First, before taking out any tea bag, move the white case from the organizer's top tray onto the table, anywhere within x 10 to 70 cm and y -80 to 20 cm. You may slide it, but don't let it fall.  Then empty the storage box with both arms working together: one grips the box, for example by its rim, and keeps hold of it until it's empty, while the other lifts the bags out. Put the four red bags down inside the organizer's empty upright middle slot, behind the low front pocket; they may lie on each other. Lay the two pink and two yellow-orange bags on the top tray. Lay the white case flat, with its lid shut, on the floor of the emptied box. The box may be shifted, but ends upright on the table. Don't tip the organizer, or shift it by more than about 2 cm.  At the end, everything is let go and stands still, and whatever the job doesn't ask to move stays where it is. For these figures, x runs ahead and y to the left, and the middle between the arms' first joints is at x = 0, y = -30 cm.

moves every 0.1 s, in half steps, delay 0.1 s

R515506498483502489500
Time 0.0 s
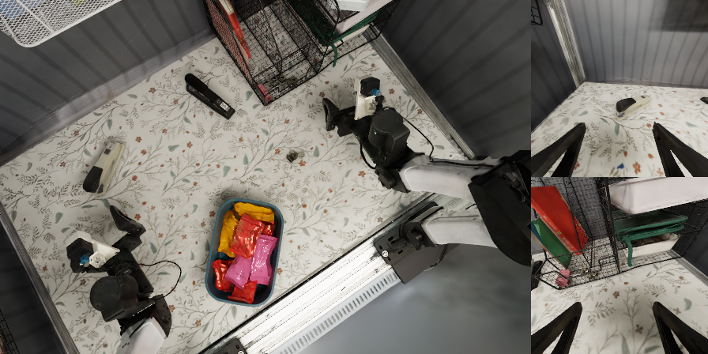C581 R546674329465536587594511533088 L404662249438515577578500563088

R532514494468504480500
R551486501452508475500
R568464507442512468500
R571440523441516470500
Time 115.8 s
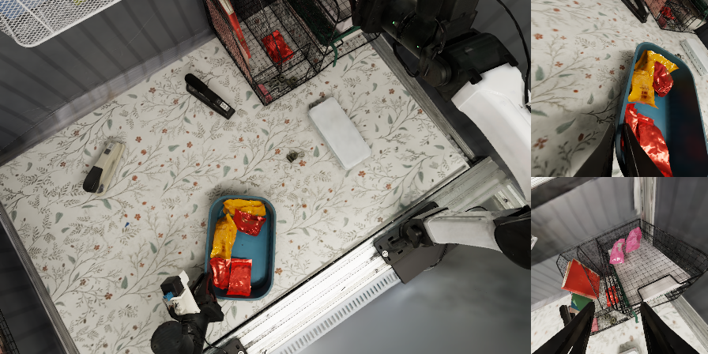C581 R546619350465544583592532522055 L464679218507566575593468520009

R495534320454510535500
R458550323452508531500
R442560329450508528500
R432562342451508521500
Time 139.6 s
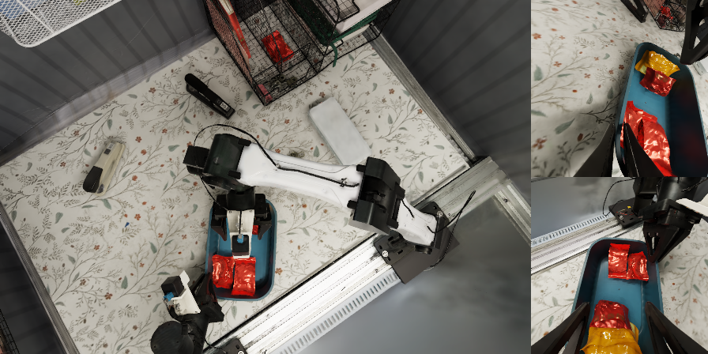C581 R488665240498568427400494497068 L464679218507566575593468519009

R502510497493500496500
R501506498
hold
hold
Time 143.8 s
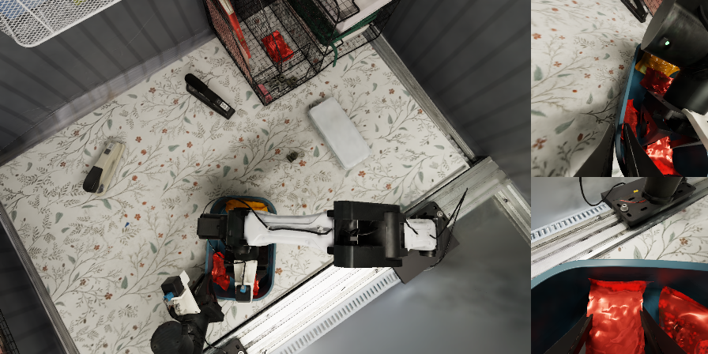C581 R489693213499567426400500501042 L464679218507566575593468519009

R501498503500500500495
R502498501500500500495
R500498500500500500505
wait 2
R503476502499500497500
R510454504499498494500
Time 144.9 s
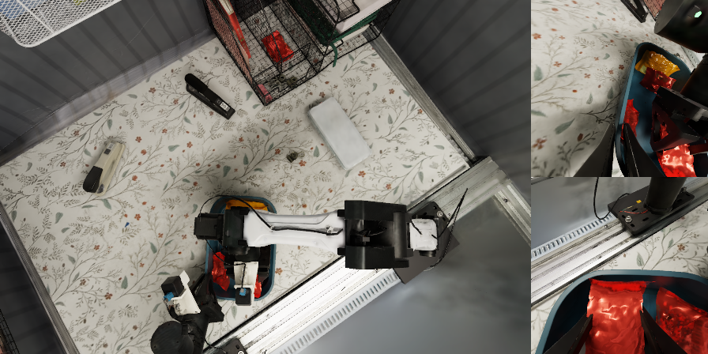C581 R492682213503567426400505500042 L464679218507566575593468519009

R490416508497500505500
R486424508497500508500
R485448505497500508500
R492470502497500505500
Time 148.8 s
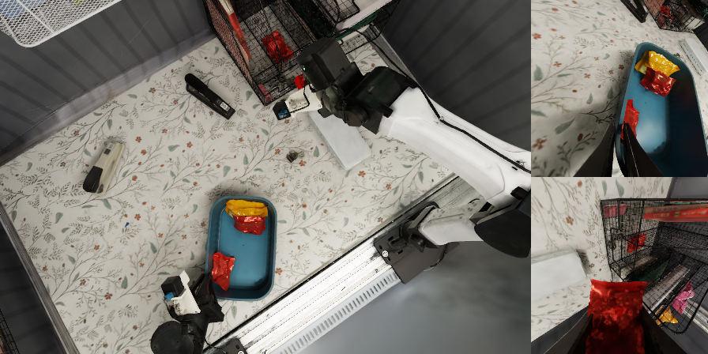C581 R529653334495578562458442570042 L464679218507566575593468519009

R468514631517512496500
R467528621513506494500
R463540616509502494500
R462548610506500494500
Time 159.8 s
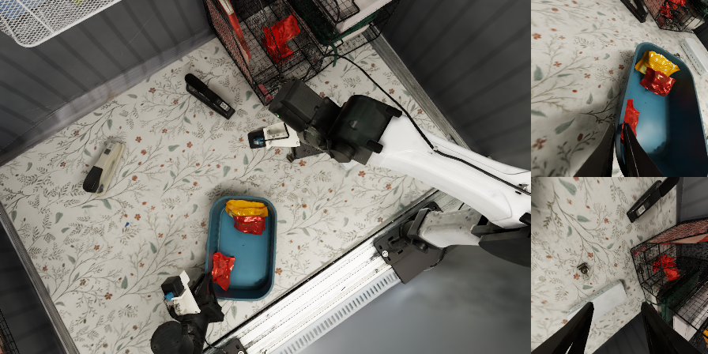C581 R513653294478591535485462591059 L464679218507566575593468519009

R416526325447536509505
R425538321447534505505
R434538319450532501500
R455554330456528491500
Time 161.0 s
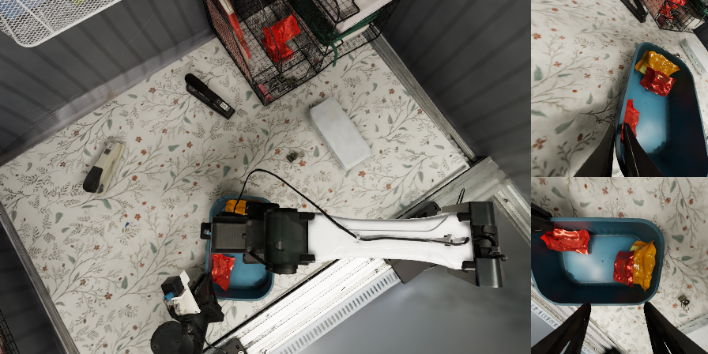C581 R494664243480598501505500600065 L464679218507566575593468519009

R506524490497502489500
R506520490499500490500
R507510493499500494500
R505500496
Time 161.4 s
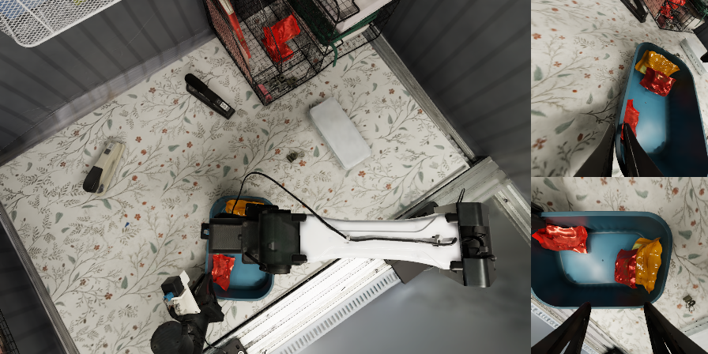C581 R494667242485599501505500600065 L464679218507566575593468519009

R503496499
R502496501
R502496501
R499496502
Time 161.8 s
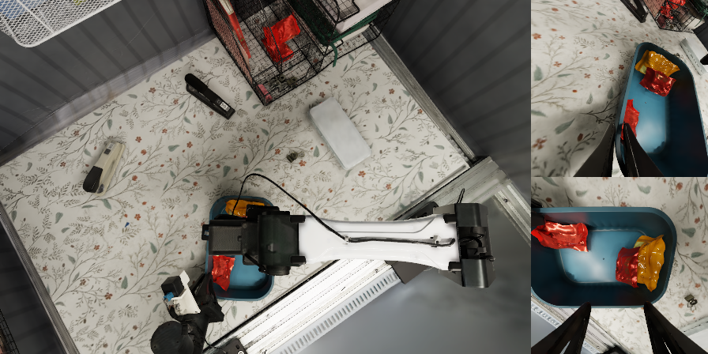C581 R495667241485599501506500600065 L464679218507566575593468519009

R499496502
R499496502
R499496502
R499496502
hold
R499496502
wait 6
R488516504
R474536507501502506500
R471556508501502506500
R475578506
R487586506
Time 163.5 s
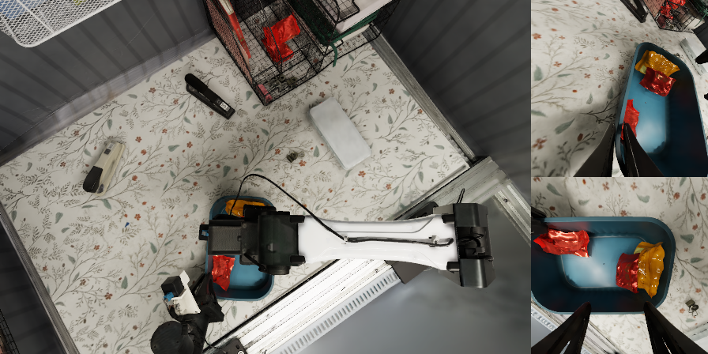C581 R492670241481598501506501600065 L464679218507566575593468519009

R490580505
R494570506
R497566505499502497500
R500562500
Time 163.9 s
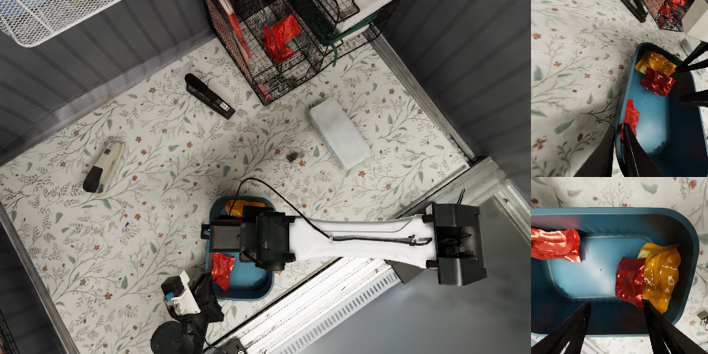C581 R491678241481598501506501600065 L464679218507566575593468519009

R502560497501502494500
R500554488
R498550485
R499554483
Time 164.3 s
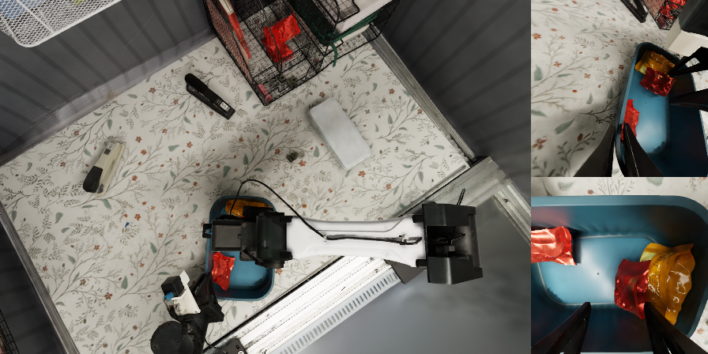C581 R491682241481598501507501600065 L464679218507566575593468519009

R502556482500500496500
R510562487500500493500
R515566491500500488500
R518560490500500488500
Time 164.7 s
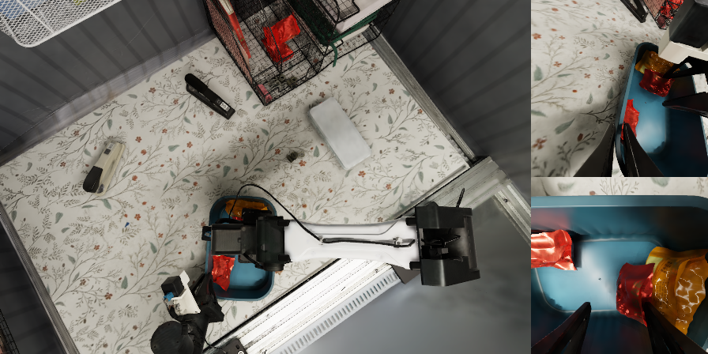C581 R490684241479598502507499600065 L464679218507566575593468519009

R519558488499500487500
R520554487497500486495
R514540490497500489495
R508532491498500492490
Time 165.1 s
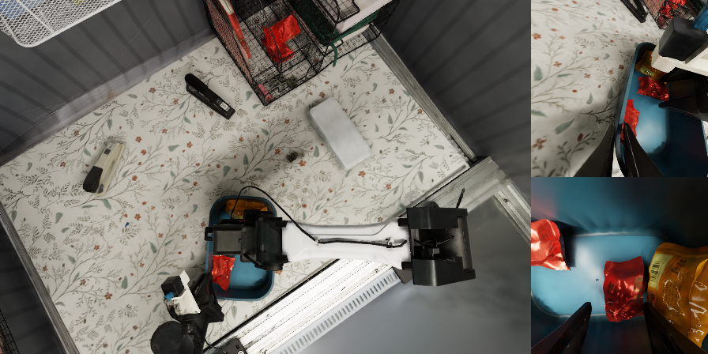C581 R491688240482598501506500600061 L464679218507566575593468519009

R508532491500500493490
R509528494500500493490
R506516494499500497490
R503506499500500500490
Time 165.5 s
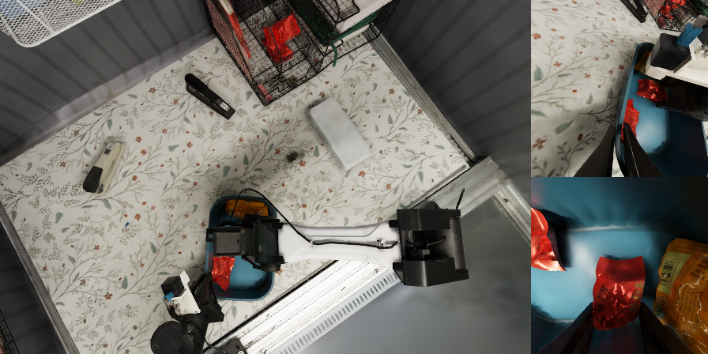C581 R492691239485599501506500600047 L464679218507566575593468519009

R502504501500500500490
R503502502501500498490
R503502502501500498495
R503502502501500498495
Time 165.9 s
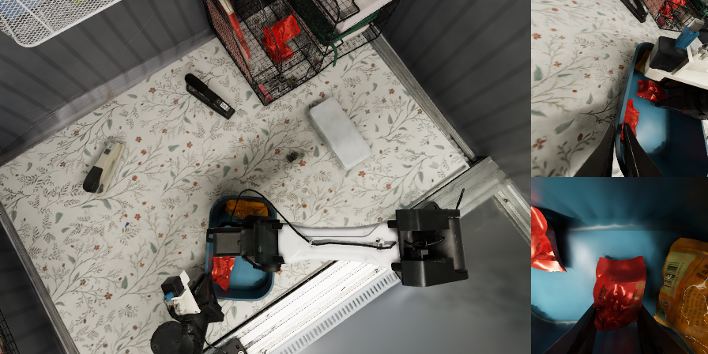C581 R492691238484599500506501600043 L464679218507566575593468519009

R502502504501500498495
R503502502501500498505
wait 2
R509482501500500496500
R515462502500500493500
R522436502499500490500
R522412502499500490500
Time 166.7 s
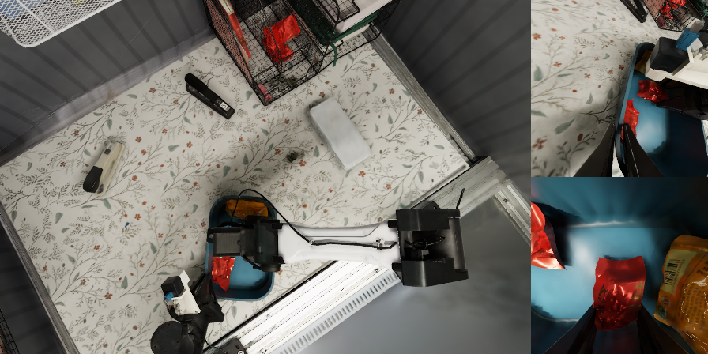C581 R494690239489599501506500600043 L464679218507566575593468519009

R508392503501500498500
R496378502501500506500
R486380500501500513500
R481390500499500516500
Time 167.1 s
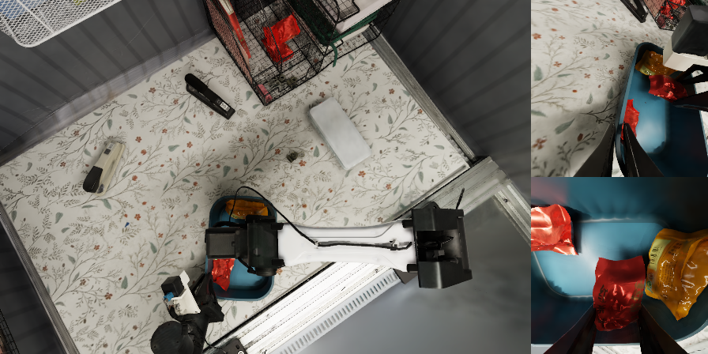C581 R494678239491600501506500600043 L464679218507566575593468519009

R488420500500500512500
R496444500499500509500
R498458499500500507500
R497462501499500509500
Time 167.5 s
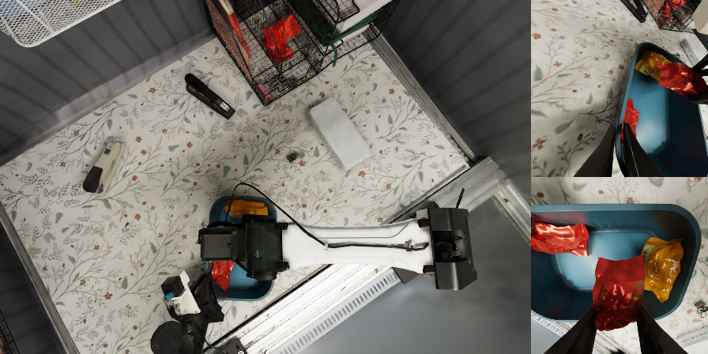C581 R493673239489599501506500600043 L464679218507566575593468519009

R493460500501500510500
R491460499500500512500
R491462499501500510500
R493472500499500509500
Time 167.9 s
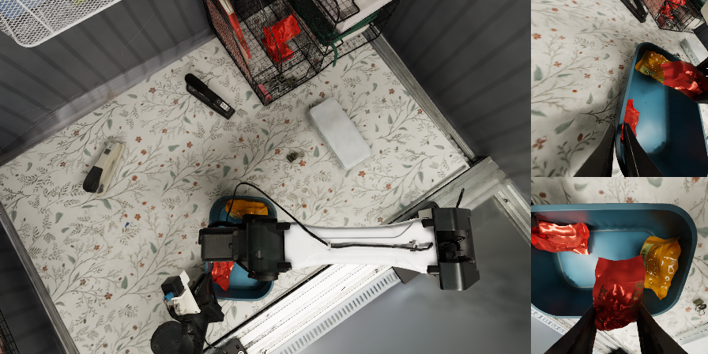C581 R493670239487599501506500600043 L464679218507566575593468519009

R496486500
hold
R500506500
R500506500
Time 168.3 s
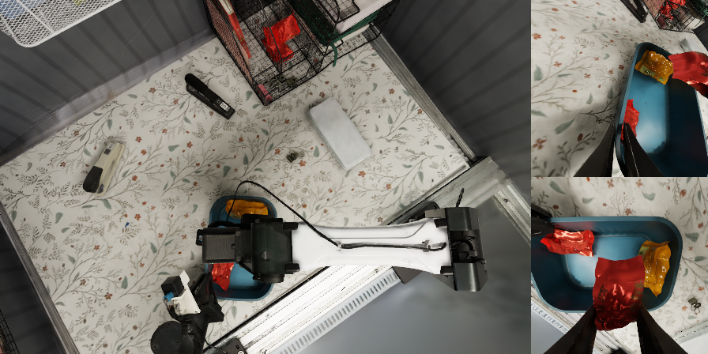C581 R492668239484599501506500600042 L464679218507566575593468519009

R500506500
R500506500
R500506500
R500506500
R500504500
R500504500
R500504500
R500504500
R500504500
R500504500
R500504500
R500504500
R500504500
R506488525505508503500
R513472551507516507500
R523456599512530515500
R531438642518540523500
R538428677523550531500
R540430688526552533500
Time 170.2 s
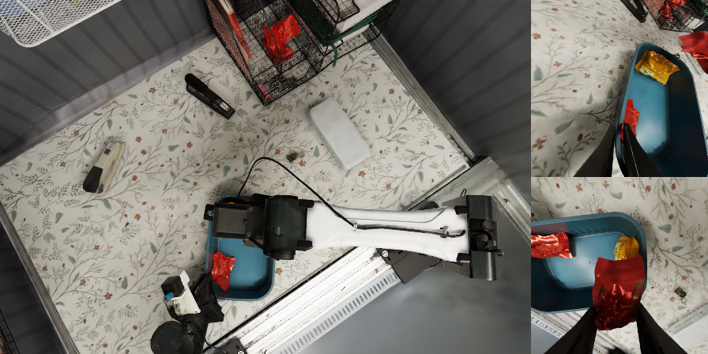C581 R497663257479597509524496597042 L464679218507566575593468519009

R543442692528554534500
R545452696531554534500
R551460697535556534500
R555462699540558534500
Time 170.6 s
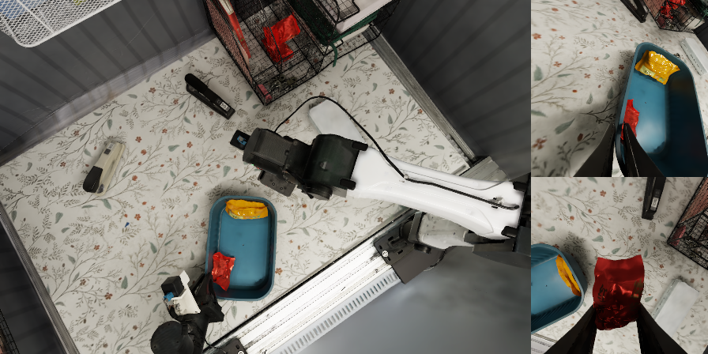C581 R505658287473592529554490584042 L464679218507566575593468519009

R567468691540558530500
R576470684541560525500
R579482672533556516500
R577490664525554509500
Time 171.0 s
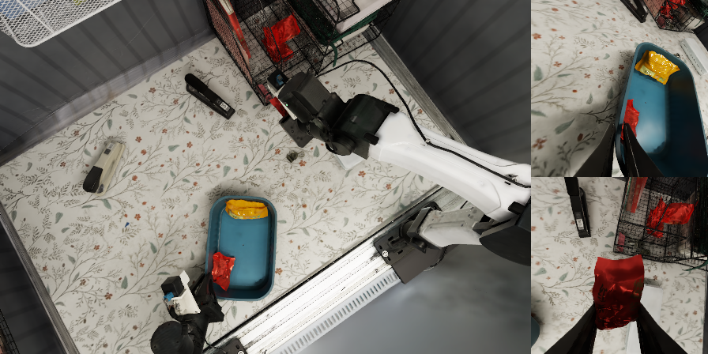C581 R518659316478584550578484561042 L464679218507566575593468519009

R542490656518542504500
R509490652512532503500
R479482643513518506500
R473482627513510506500
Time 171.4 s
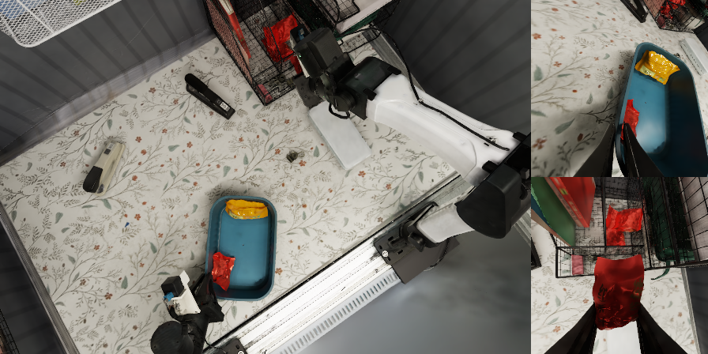C581 R522661339488581557588482544042 L464679218507566575593468519009

R475498612508504503500
R477512604
R474512595503498502500
R474508583503498502500
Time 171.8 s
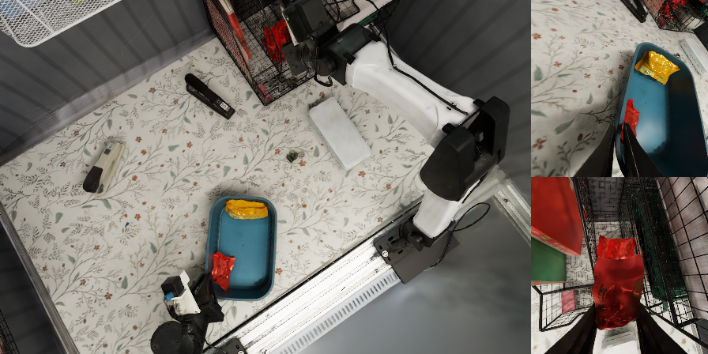C581 R518663356489580560589482541042 L464679218507566575593468519009

R482498555
R491492530
R501492510
R502492508
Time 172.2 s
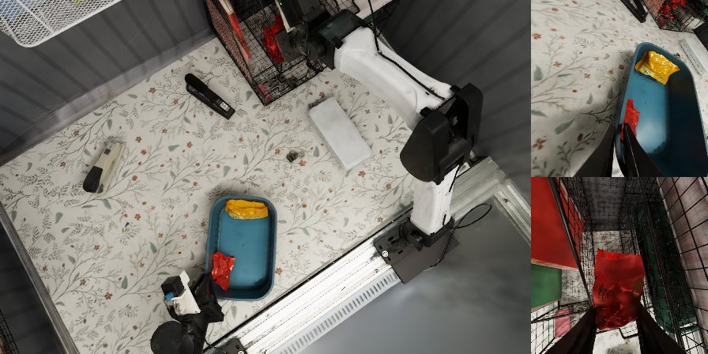C581 R515664362488579560589482542042 L464679218507566575593468519009

R501490510
R501490510
R501492510
R502496508
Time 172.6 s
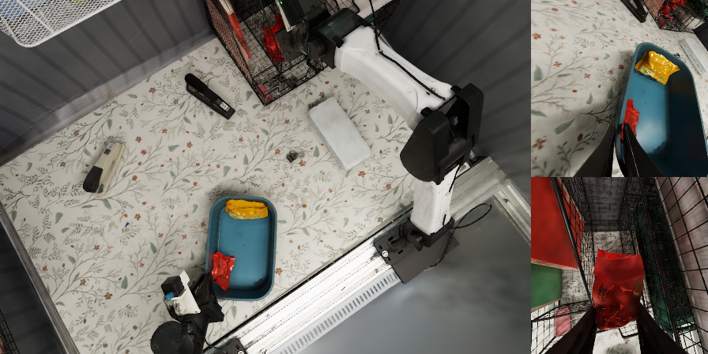C581 R515663363487579560589482542042 L464679218507566575593468519009

R501500506
hold
hold
hold
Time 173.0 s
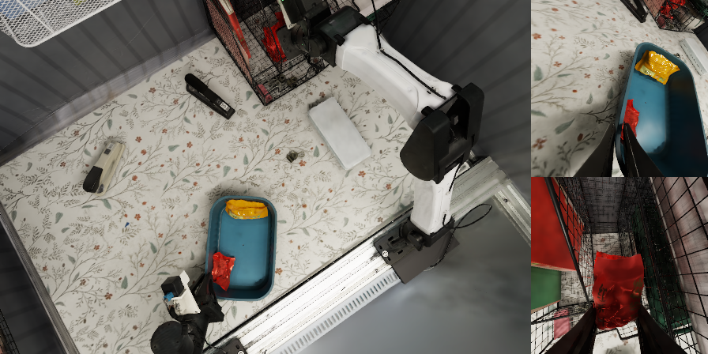C581 R516663363487579560589482542042 L464679218507566575593468519009

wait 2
R501502506
R504506509
R504506512502498501500
R505508515
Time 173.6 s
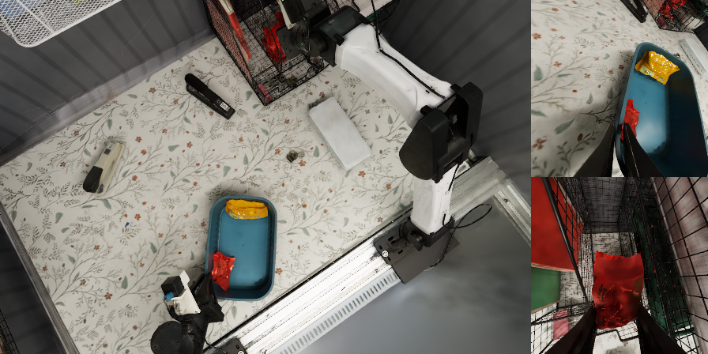C581 R516664364488579560589482542042 L464679218507566575593468519009

R504508517
R500510514
R496510514
R493510515
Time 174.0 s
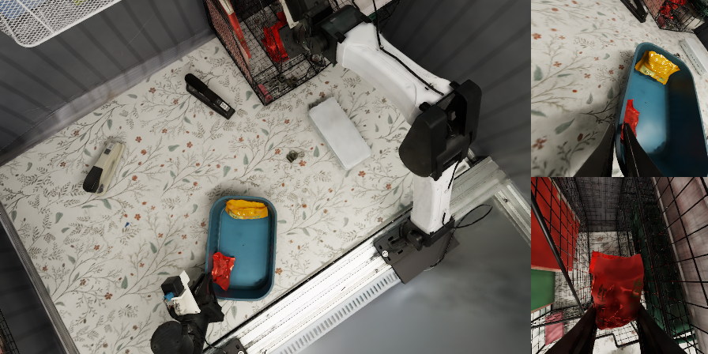C581 R517666365488579560589482543042 L464679218507566575593468519009

R490510515
R490508515
R490508515505502503500
R490506515505502503500
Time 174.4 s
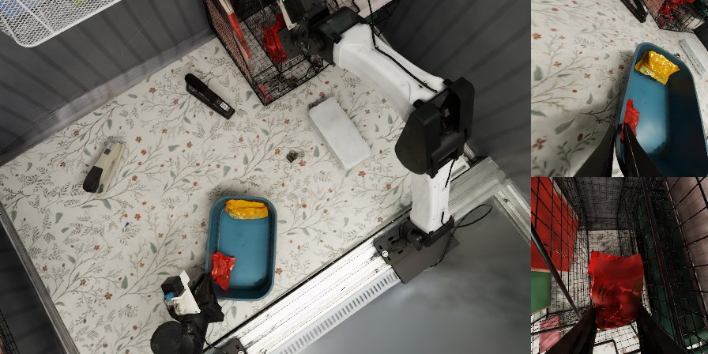C581 R516669366488580559588482543042 L464679218507566575593468519009

R490506515507502504500
R490506515507500504500
R490506515507500504500
R493512512
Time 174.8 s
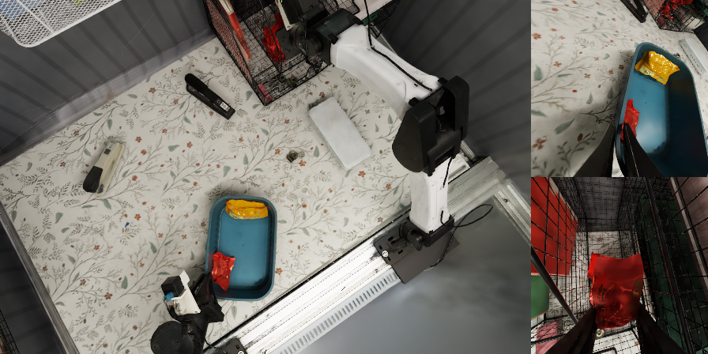C581 R515670368487579561589482543042 L464679218507566575593468519009

R495520508
R496522507
R498524503
R500530500498502499500
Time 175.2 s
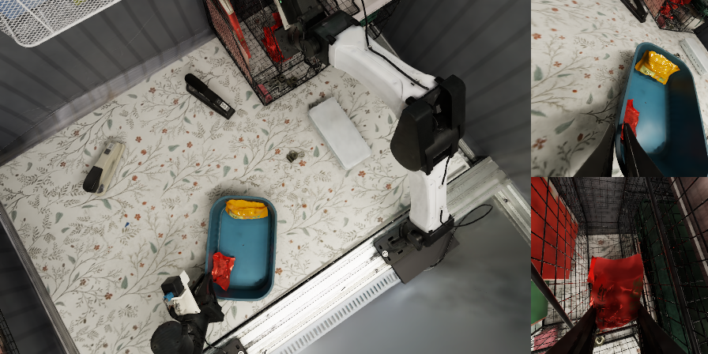C581 R514671369486577562589482542042 L464679218507566575593468519009

R502534497
R502528497
R502520497
R501512498
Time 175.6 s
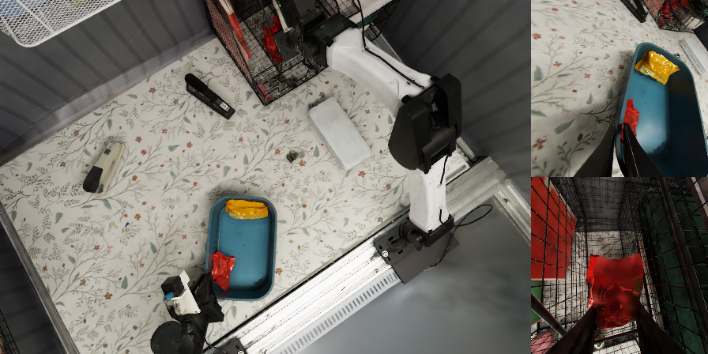C581 R514674369487578561589482543042 L464679218507566575593468519009

R501512498
R501512498
R501512498
R501512498
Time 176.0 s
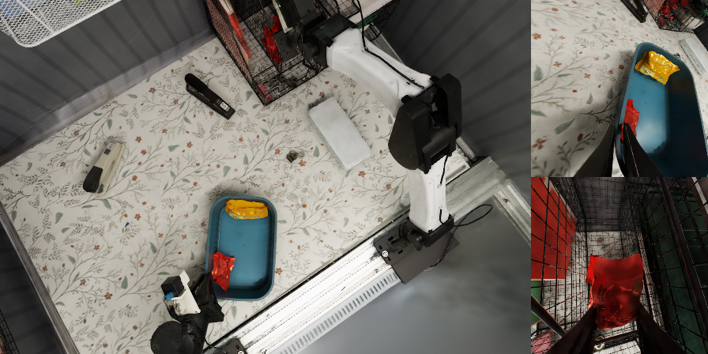C581 R514674369487578561589482543042 L464679218507566575593468519009

R501508498
hold
hold
hold
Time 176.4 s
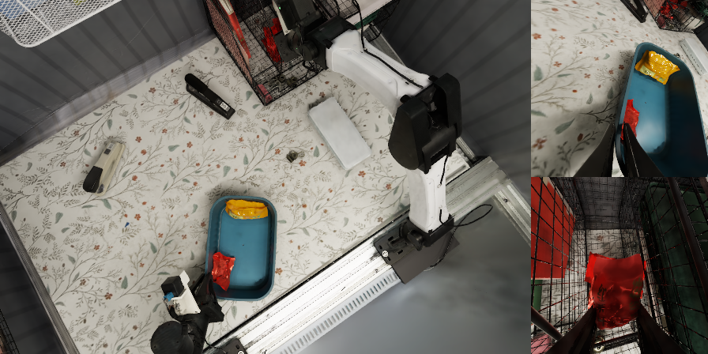C581 R514675369487578561589482542042 L464679218507566575593468519009

hold
hold
R501502498498500499514
R501502498498500499509
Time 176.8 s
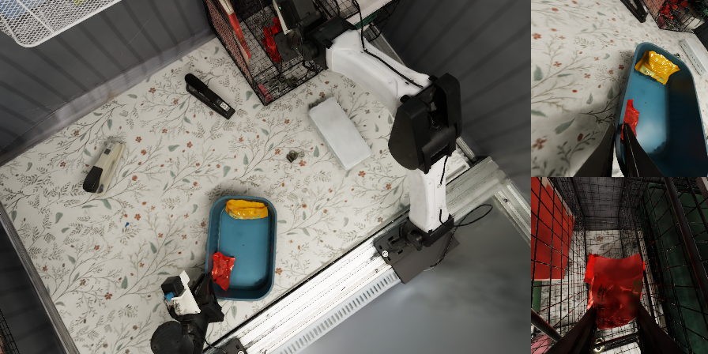C581 R515675369487578561589482542046 L464679218507566575593468519009

hold
hold
hold
hold
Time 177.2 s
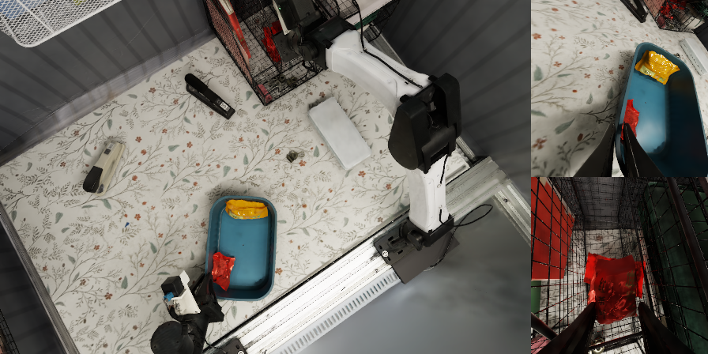C581 R515675369487578561589482542051 L464679218507566575593468519009

hold
hold
hold
R504478493
R511460486498500499500
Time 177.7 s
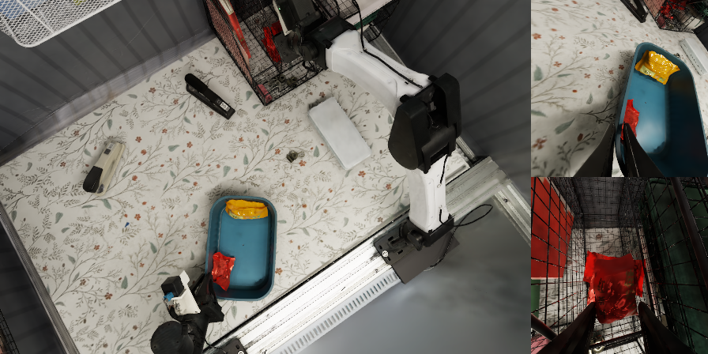C581 R515676369488579560589482542051 L464679218507566575593468519009

R521438471497502498500
R531416458
R528368440508504505500
R523336425514502511500
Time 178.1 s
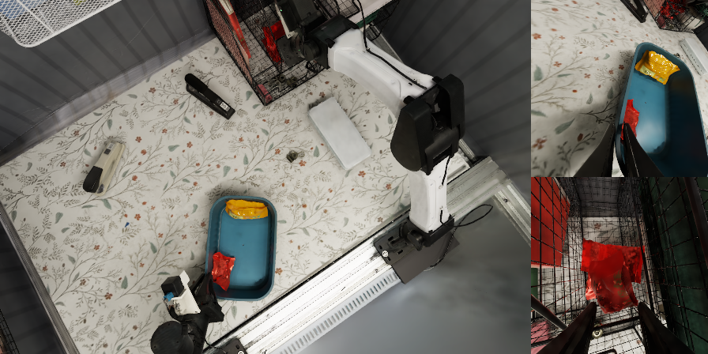C581 R519672363491582556589481542051 L464679218507566575593468519009

R516354395513498513500
R505392364509490513500
R491448327499480509500
R476478313496472507500
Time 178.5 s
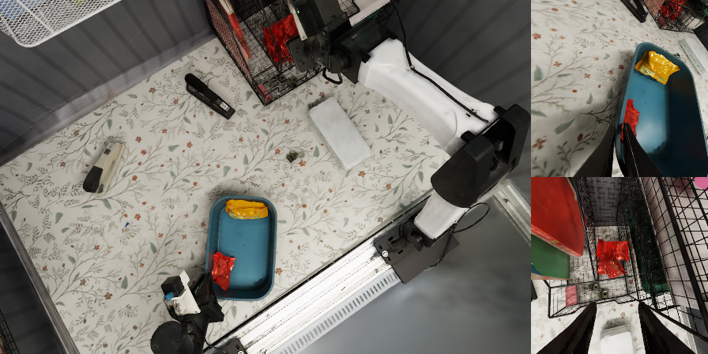C581 R521654344485579559588483545051 L464679218507566575593468519009

R455490312495466508506
R443488316497462512506
R433488321494458513506
R430490322493458512500
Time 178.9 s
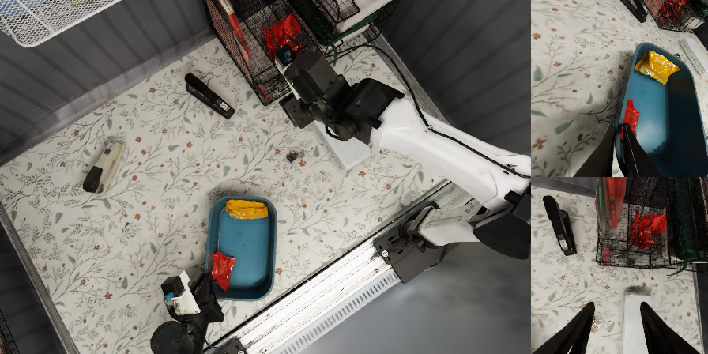C581 R514656312474582551576486563057 L464679218507566575593468519009

R432496323489456507505
R439506318486456500500
R436504319487454501500
R428498321488454504500
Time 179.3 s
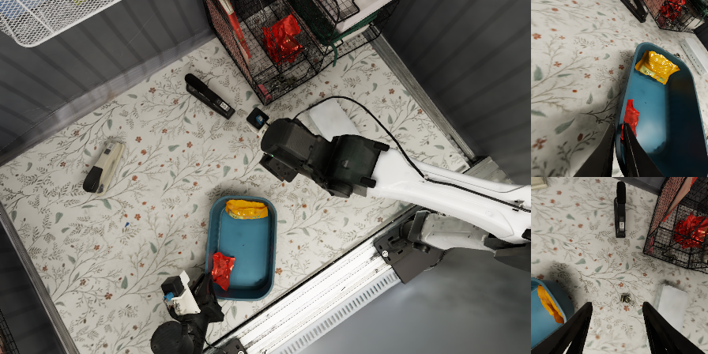C581 R501657283462584538558490581062 L464679218507566575593468519009

R443520330489458503500
R459544340488460500500
R480558377490470496500
R499562407493478493500
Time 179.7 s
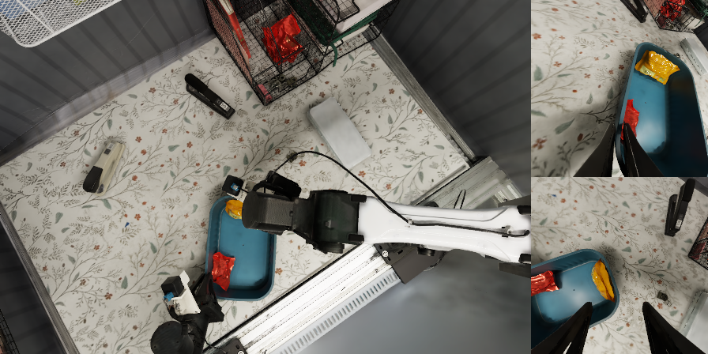C581 R494663256456587524536493593062 L464679218507566575593468519009

R500538451495488497500
R498512477496494502500
R495498490497498505500
R495496492497498505500
